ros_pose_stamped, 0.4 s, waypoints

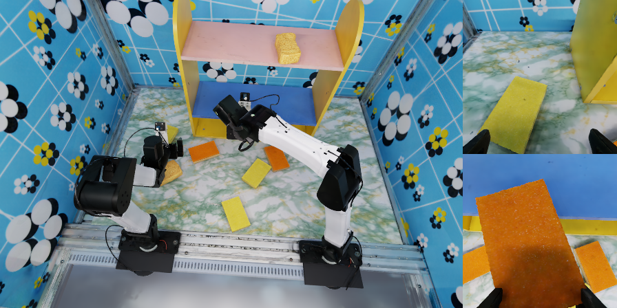R 353 9 201, 64 -1 -77, -1 -100 1, 63. L 376 302 79, 91 4 -41, 3 -100 -1, 94. Camera -175 25 871, 53 2 -85, 6 -100 1
right_pose: {position: {x: 0.3534, y: 0.0091, z: 0.2011}, orientation: {x: 0.941, y: -0.002, z: 0.338, w: 0.007}}
right_gripper: {position: 0.0630}
left_pose: {position: {x: 0.3759, y: 0.3022, z: 0.0788}, orientation: {x: -0.840, y: -0.010, z: -0.542, w: 0.014}}
left_gripper: {position: 0.0942}

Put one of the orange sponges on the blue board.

right_pose: {position: {x: 0.4442, y: 0.0129, z: 0.1758}, orientation: {x: 0.948, y: 0.006, z: 0.317, w: 0.014}}
right_gripper: {position: 0.0601}
